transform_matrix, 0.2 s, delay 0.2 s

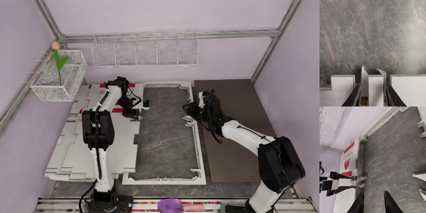R 441 -24 165, 62 63 -47, 5 -63 -77, 31. L 431 247 95, 3 -37 -93, -100 -7 0, 39. Camera -93 46 876, 60 8 -79, 9 -100 -3
right matrix: 0.783 0.054 0.620 0.441 -0.454 -0.633 0.628 -0.024 0.426 -0.773 -0.471 0.165; gripper: 0.031
left matrix: 0.059 -0.998 0.029 0.431 -0.927 -0.065 -0.369 0.247 0.370 -0.005 -0.929 0.095; gripper: 0.039

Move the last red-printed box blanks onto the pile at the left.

right gripper: 0.030
left matrix: 0.064 -0.998 0.020 0.430 -0.927 -0.067 -0.369 0.248 0.369 0.005 -0.929 0.085; gripper: 0.038
